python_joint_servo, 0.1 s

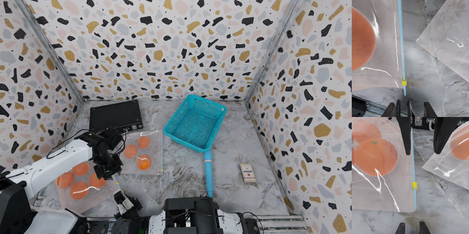R joints 90 125 55 41 51 24, 123 163 33, 77 56 -32, 59 -81 0, 14. L joints -24 86 58 -67 7 -61, 195 197 86, -11 -8 -99, 60 -80 0, 26. Camera -57 -55 792, 64 -2 -77, -1 -100 2
right.servo_j([1.577, 2.188, 0.955, 0.708, 0.898, 0.420])
right.gripper.move(0.014)
left.servo_j([-0.414, 1.494, 1.004, -1.169, 0.115, -1.062])
left.gripper.move(0.026)

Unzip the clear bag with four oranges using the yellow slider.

right.servo_j([1.569, 2.193, 0.958, 0.705, 0.881, 0.408])
right.gripper.move(0.013)
left.servo_j([-0.403, 1.490, 0.981, -1.169, 0.138, -1.046])
